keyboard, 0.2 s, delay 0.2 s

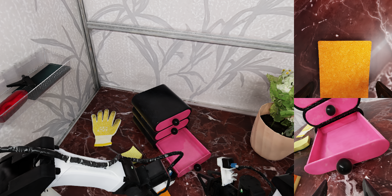R 224 715 362, -52 34 79, 84 36 40, 51. L 18 731 284, 29 95 16, 47 1 -88, 87. Camera 760, 0 66 75, 100 0 0

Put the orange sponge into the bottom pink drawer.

L> f5
